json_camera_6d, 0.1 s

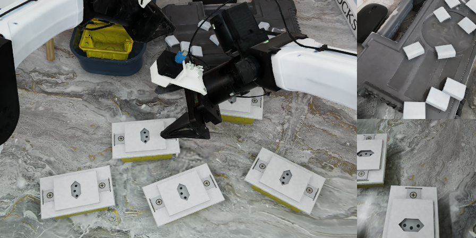R -24 -15 740, -84 39 38, -13 -83 55, 89. L -31 -197 846, 65 3 76, 51 73 -46, 44. Camera 746, 1 -54 -84
{"right": {"position": [-0.024, -0.015, 0.740], "rotation": [-0.530, -0.408, -0.743, -0.131, -0.827, 0.547], "gripper": 0.089}, "left": {"position": [-0.031, -0.197, 0.846], "rotation": [0.563, -0.688, -0.458, 0.510, 0.726, -0.461], "gripper": 0.044}}

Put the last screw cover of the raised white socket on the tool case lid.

{"right": {"position": [-0.024, -0.015, 0.740], "rotation": [-0.530, -0.408, -0.743, -0.131, -0.827, 0.547], "gripper": 0.090}, "left": {"position": [-0.032, -0.197, 0.850], "rotation": [0.566, -0.689, -0.453, 0.513, 0.724, -0.461], "gripper": 0.045}}
